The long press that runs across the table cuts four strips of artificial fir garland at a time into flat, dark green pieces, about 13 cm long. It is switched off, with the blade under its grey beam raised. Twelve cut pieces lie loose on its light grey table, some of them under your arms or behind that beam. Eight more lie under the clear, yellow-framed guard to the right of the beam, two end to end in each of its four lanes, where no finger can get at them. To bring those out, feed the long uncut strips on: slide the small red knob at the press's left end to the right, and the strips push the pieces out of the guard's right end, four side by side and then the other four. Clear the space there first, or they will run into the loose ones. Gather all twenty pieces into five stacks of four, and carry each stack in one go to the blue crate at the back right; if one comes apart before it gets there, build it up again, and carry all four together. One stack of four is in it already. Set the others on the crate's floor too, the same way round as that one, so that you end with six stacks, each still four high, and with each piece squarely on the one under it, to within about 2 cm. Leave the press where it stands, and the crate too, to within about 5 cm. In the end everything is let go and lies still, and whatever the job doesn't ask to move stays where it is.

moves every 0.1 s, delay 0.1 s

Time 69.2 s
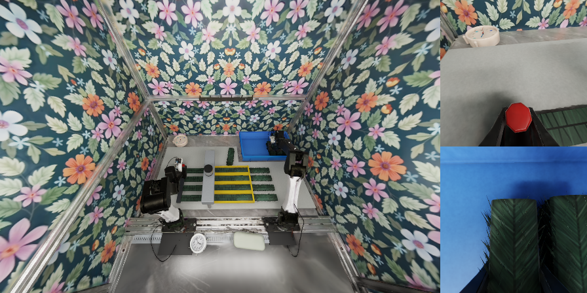C550 R613720424501587548600499499049 L434710375512544589599501487025

R498508507503498502500 L496498502500503500490
R498509507503498502500 L497498503500504499490
R498509506502498502500 L498498503500504499490
R498509504 L500498503500504499490
R499507502 L502498503500503499490
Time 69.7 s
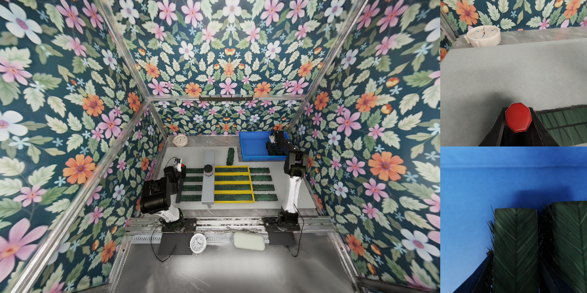C550 R613721426499587550600500501048 L433709375512544589599501487025

R500502501 L502498503500503499490
L502498503500503499490
L502498503500503499490
L503498503500503499490
L504498503500503499490
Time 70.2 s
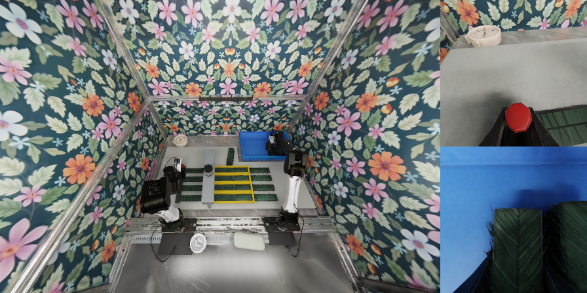C550 R612722426498586550600501501048 L432709375512544589599501487025

L504498503500503499490
L504498503500503499490
L504499503500503499490
L504498503500503499490
L504498503500503499490
R501481499 L504498503500503499490
R500461500 L504498503500503499490
R501439500 L504498503500503499490
R501420503 L504498503500503499490
R499412500 L504499503500503499490
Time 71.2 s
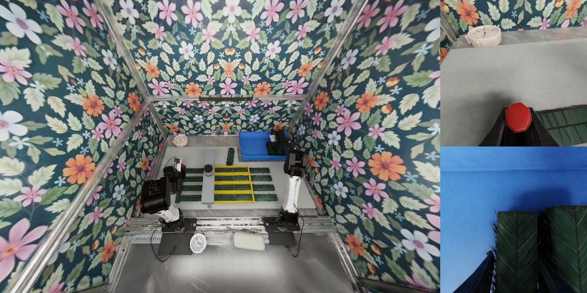C550 R613713427498587549600501501048 L432710375512544589599501487025

R496411494 L504498503500503499490
R482427485 L504498503500503499490
R470445479498501500500 L505498503500503499490
R459472473496502500522 L504498503500503499490
R450481475498503500522 L504498503500503499490
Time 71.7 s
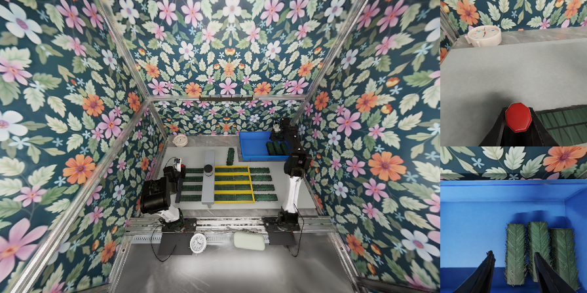C550 R609692426499587550600500501058 L432710375512544589599501487025

R449483478500504500512 L504498503500503499490
R454480484504505500500 L504498503500503499490
R459478489507506500500 L504498503500503499490
R461478489508506500500 L504498503500503499490
R460478491508506500500 L505498503500503499490
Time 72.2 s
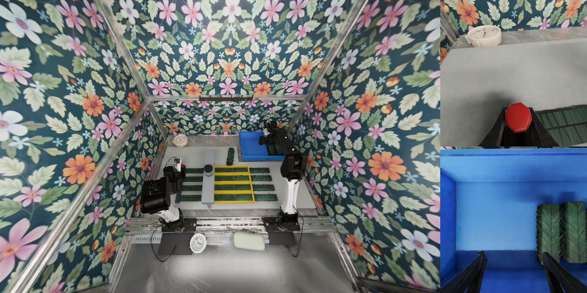C550 R589695417499590544600501501069 L432710375512544589599501487025

R458477492508506500500 L505498503500503499490
R458478491508506500500 L504498503500503499490
R458480490508507500500 L504498503500503499490
R459480489507507500500 L504498503500503499490
R460480489508507500500 L504498503500503499490
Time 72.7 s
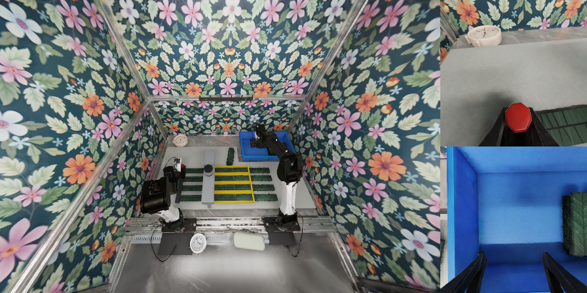C550 R571697412501590545600499498069 L432710375512544589599501487025

R460480489508507500500 L504498503500503499490
R461481488507507500500 L505498503500503499490
R460480489507507501500 L505498503500503499490
R460482488507507501500 L504498503500503499490
R461484488506507501500 L504498503500503499490
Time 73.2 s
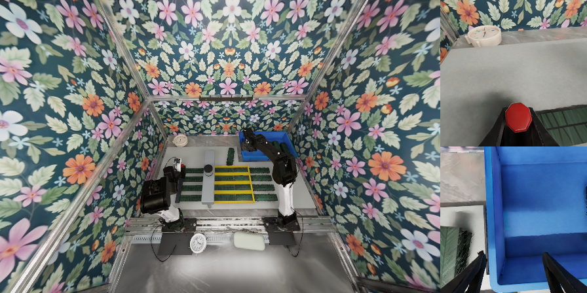C550 R553698406503588547600499496069 L432710375512544589599501487025

R461486488505507500500 L505498503500503499490
R461488488504507500500 L505498503500503499490
R461492489504507500500 L504498503500503499490
R475497492502507499500 L504498503500503499490
R480501492501507499500 L505498503500503499490
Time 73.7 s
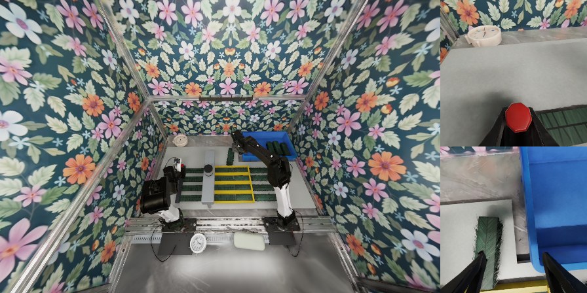C550 R536696401503587550600500493069 L432710375512544589599501487025

R483499494501506498500 L505498503500503499490
R482497495502506499500 L504498503500503499490
R482495495503505499500 L505498503500503499490
R484496493502504499500 L505498503500503499490
R488496495502504498500 L504498503500503499490
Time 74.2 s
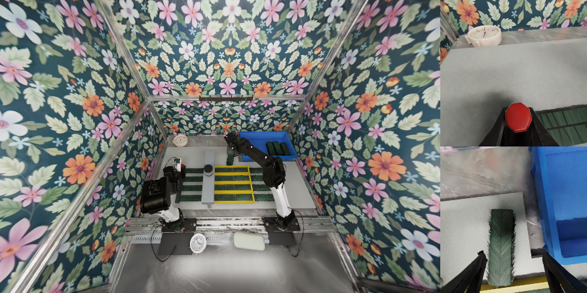C550 R529698399505587549599500490069 L432710375512544589599501487025

R490495497502504498500 L504498503500503499490
R491495498502503498500 L505498503500503499490
R491496497502503498500 L504498503500503499490
R491496496502503498500 L504498503500503499490
R491496496502503499500 L505498503500503499490
